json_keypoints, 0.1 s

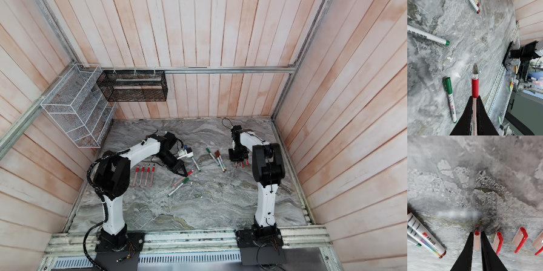R 385 -257 13, -1 1 -100, -1 -100 -1, 14. L 274 27 90, -37 -62 -69, -55 -46 70, 8. Camera -122 -56 889, 63 -2 -78, -3 -100 0
{"right": {"points": [386.2, -258.2, 133.1, 385.5, -240.5, 13.2, 385.1, -274.5, 13.1]}, "left": {"points": [318.3, 101.5, 173.5, 266.1, 21.1, 100.0, 281.2, 33.7, 80.7]}}

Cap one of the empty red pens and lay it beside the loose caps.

{"right": {"points": [386.4, -258.9, 133.1, 384.3, -241.8, 13.2, 383.8, -274.5, 13.0]}, "left": {"points": [318.4, 101.5, 173.4, 268.3, 22.8, 97.3, 279.2, 31.9, 83.2]}}
